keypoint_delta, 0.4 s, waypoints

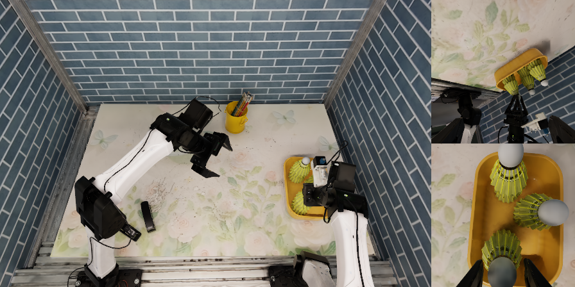R 322 778 348, 1 86 51, 100 -1 1, 42. L 27 693 413, 63 77 0, 46 -37 80, 88. Camera 926, 1 82 57, 100 -1 0

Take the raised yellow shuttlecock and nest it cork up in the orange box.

R498478498496499499505500499 L500500500502498503498502496
